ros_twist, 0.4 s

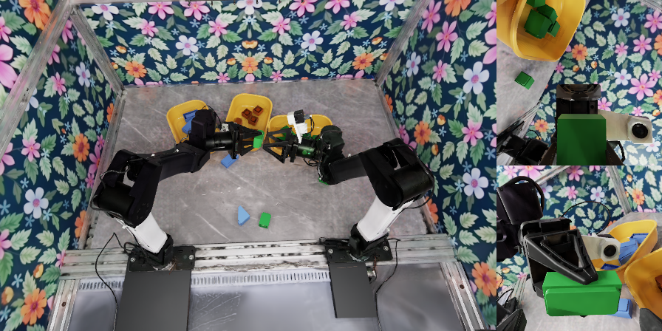R 314 -43 185, 30 95 -1, 82 -26 -50, 86. L 326 -3 182, 20 -95 -24, 47 -12 87, 31. Camera -156 36 896, 48 -1 -88, -4 -100 -1

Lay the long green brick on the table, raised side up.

right_twist: {linear: {x: 0.008, y: 0.030, z: -0.002}, angular: {x: 0.01, y: 0.01, z: 0.05}}
right_gripper: {position: 0.086}
left_twist: {linear: {x: -0.001, y: 0.000, z: -0.002}, angular: {x: 0.01, y: 0.00, z: 0.00}}
left_gripper: {position: 0.000}
